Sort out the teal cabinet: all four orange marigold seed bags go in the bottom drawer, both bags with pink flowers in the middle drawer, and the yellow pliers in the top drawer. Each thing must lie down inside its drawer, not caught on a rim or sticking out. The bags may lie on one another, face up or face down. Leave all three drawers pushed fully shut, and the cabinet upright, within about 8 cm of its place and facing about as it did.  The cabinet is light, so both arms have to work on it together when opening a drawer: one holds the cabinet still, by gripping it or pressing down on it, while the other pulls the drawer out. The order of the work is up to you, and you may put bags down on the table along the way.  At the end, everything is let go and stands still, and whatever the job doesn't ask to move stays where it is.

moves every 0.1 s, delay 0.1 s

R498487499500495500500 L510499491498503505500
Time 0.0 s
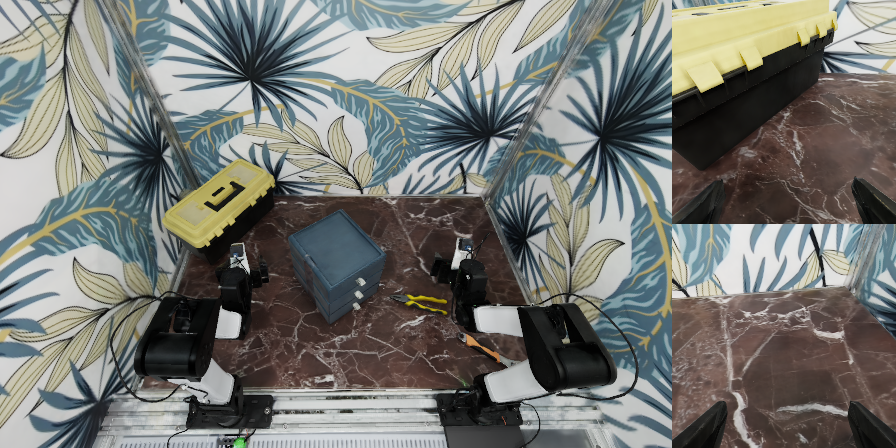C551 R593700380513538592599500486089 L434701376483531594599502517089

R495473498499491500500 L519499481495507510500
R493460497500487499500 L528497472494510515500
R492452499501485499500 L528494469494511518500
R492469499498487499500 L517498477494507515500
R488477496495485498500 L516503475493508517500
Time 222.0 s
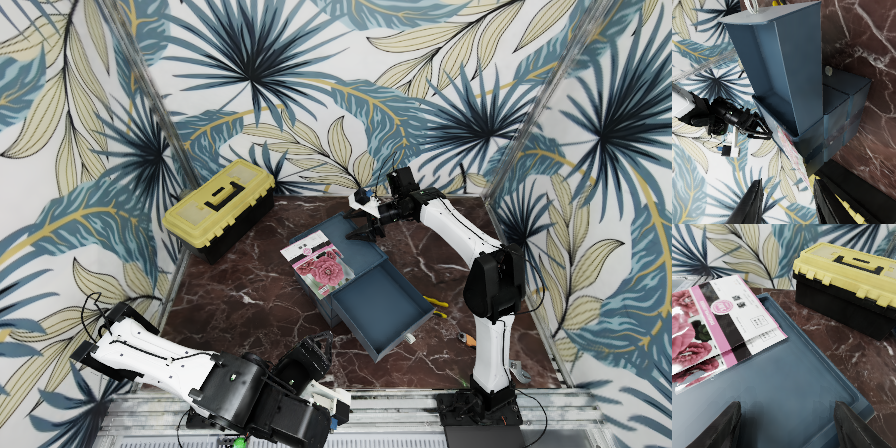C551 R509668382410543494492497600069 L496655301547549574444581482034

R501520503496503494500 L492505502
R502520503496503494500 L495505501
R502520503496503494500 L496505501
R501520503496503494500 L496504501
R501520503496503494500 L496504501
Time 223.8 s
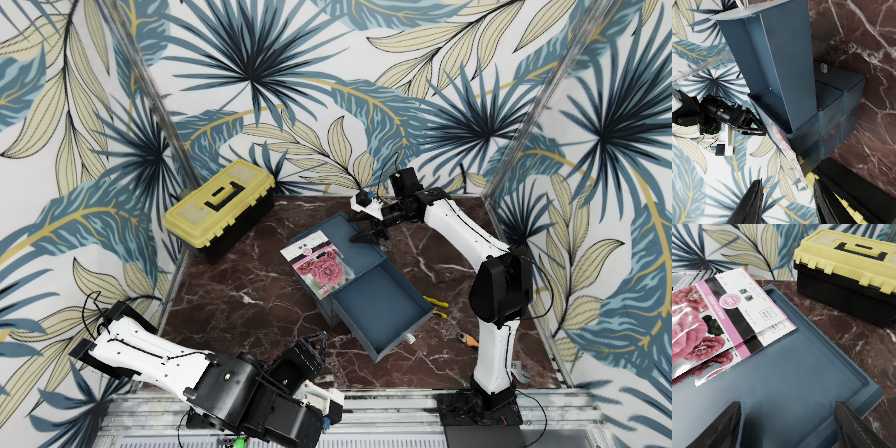C551 R513667378413550496496502600068 L494656301547549573443580483034

R542460496512511497500
R532461503514508500500
R530463502514508500493
R531465502514507499493
R538466500513509497500
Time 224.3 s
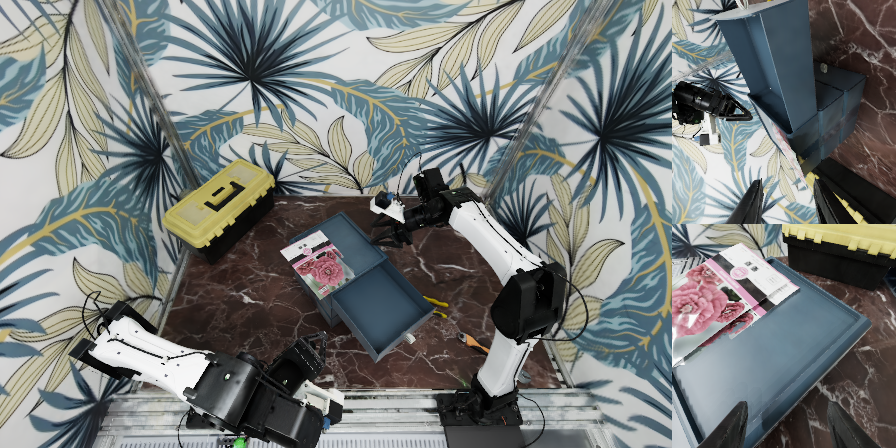C551 R528665373420560504510506599058 L494656301547549573443580483034

R531463504515507499500
R531465503516506498493
R532469501515506497493
R538472499514507495500
R531471502515506497500
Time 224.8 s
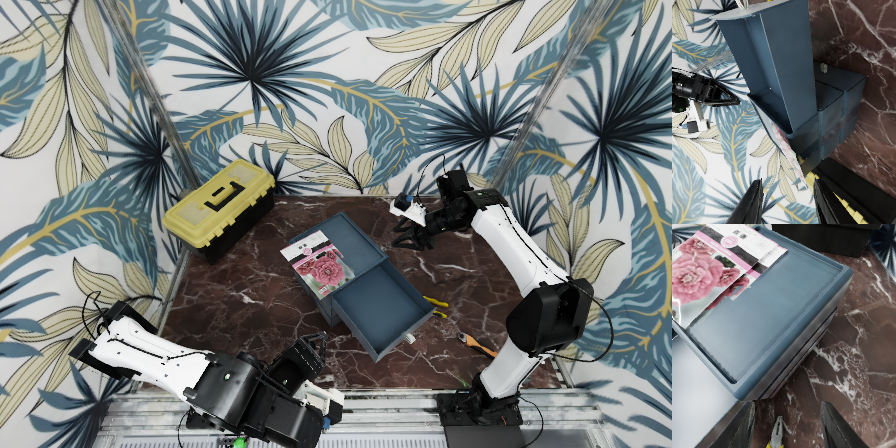C551 R541664370426567511521508597050 L494656301547549573443580483034

R529475501515505496500
R529482500514504494500
R535487499513505493500
R528484504514503495500
R525490503514502494500
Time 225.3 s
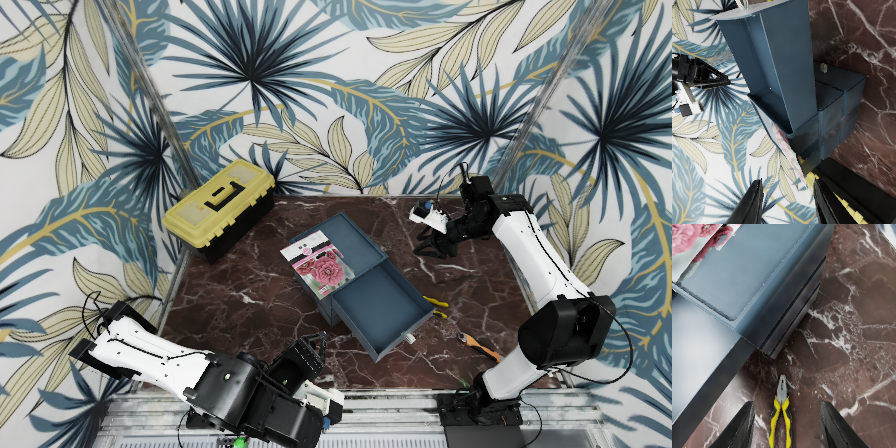C551 R556666365436575515533509594050 L494656301547549573443580483034

R522497503514500493500
R525505500513500491500
R520497506515500493500
R515500509515499493500
R512505510515497494500
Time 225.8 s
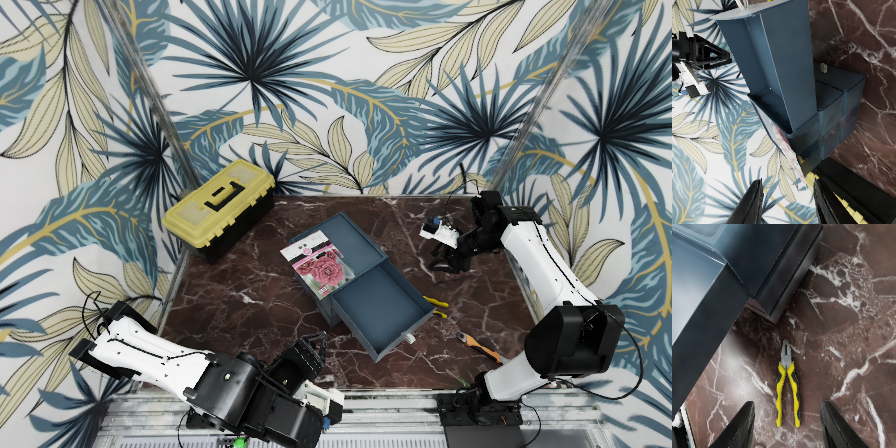C551 R567676358447584512539512591050 L494656301547549573443580483034

R513513509514497493500
R511505515516497495500
R509506519518497495507
R508508521518496494507
R508516518517496494500
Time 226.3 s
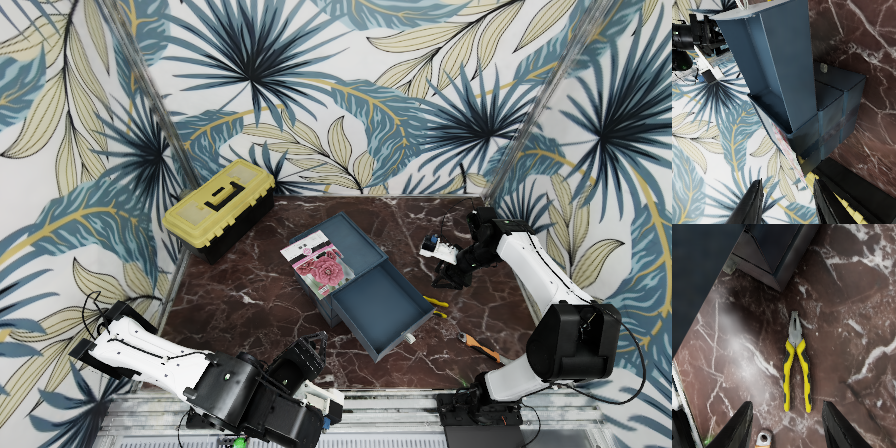C551 R571688352455589504539515591054 L494656301547549573443580483034

R505507523518496496500
R501509526518496496500
R497512529519496497500
R496512528518496497500
R491514529517496499500
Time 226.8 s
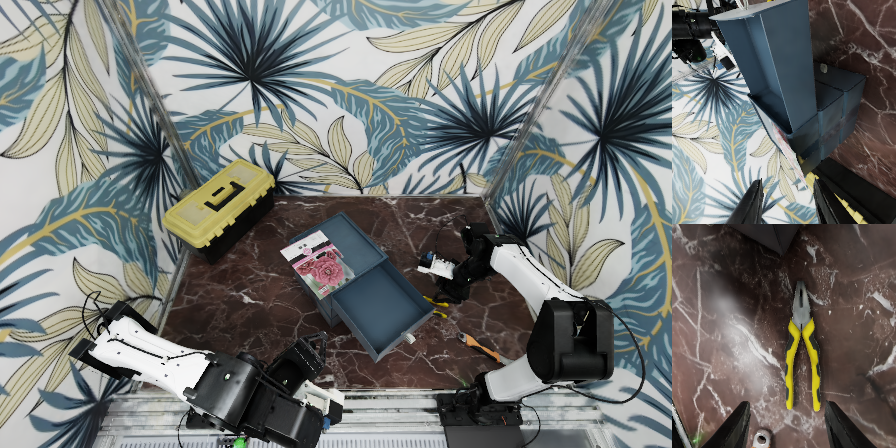C551 R574701347463593500538515591056 L494656301547549573443580483034

R487513534518497500500
R487509535518498501500
R486507535517499502500
R485502538518499503500
R484502537518499503500
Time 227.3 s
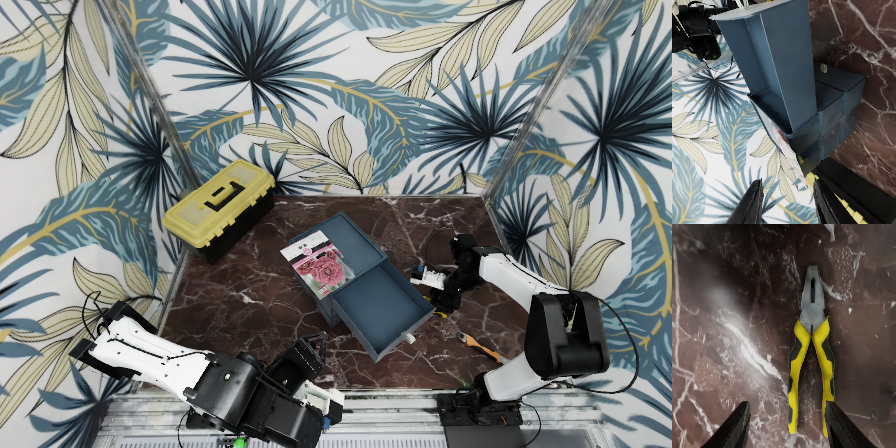C551 R572711346466594500537513592056 L494656301547549573443580483034

R486498536517499503500
R487496535517499504500
R487494536516499504500
R486494534516499504500
R486494533515498504500
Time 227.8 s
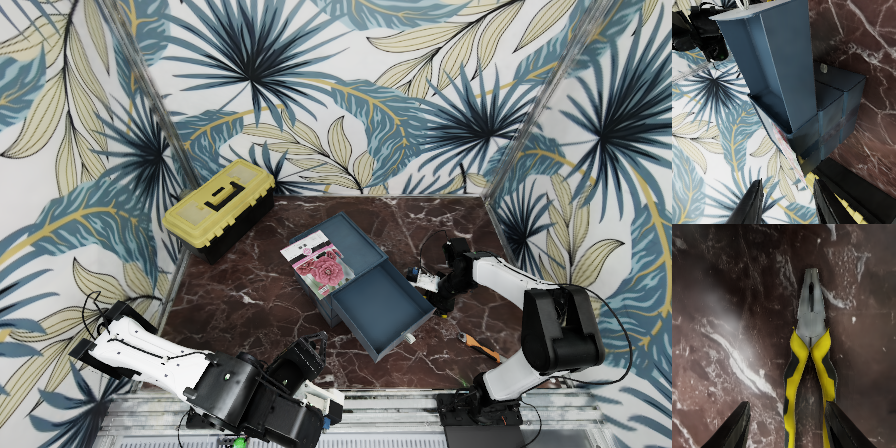C551 R570716347467594501537512592056 L494656301547549573443580483034

R486494532516498504500
R487494533516498504500
R487493532515499504500
R488490533515499505500
R489488533515499505500
